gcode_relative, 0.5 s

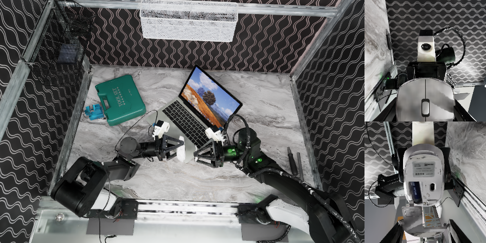R 164 -22 217, -10 99 -13, -1 -13 -99, 54. L 203 42 210, 10 -99 10, 1 10 99, 57. Camera -110 44 989, 47 -1 -88, 3 -100 2

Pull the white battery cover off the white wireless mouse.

T1 G91 G1 X4.6 Y-55.5 Z-51.3 A-27.2 B8.7 C-19.7 S51.5
T2 G91 G1 X0.0 Y0.0 Z0.0 A0.0 B0.0 C0.0 S47.4
